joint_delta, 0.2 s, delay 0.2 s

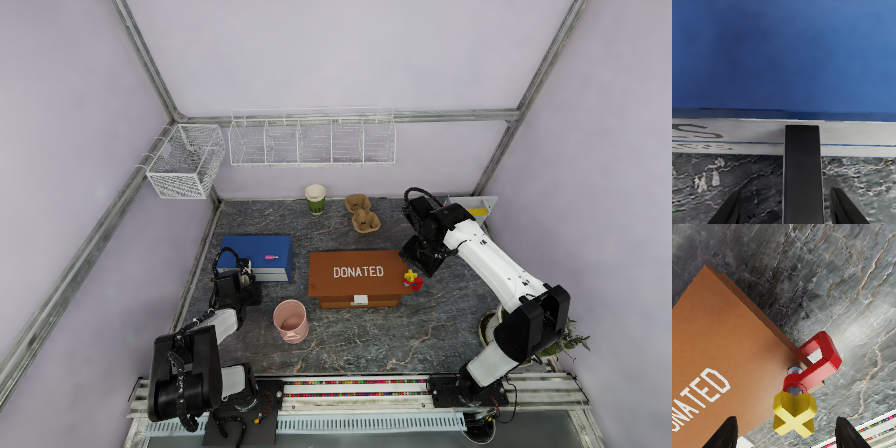R joints 24 94 92 -81 1 67, 290 -176 190, 11 4 -99, -68 -73 -11, 57. L joints 11 75 20 10 7 7, 312 339 35, 71 0 -70, 1 -100 1, 51. Camera -115 52 888, 63 0 -77, -1 -100 -1

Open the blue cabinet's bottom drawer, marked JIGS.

R521533550437496537499 L498507509513505507499
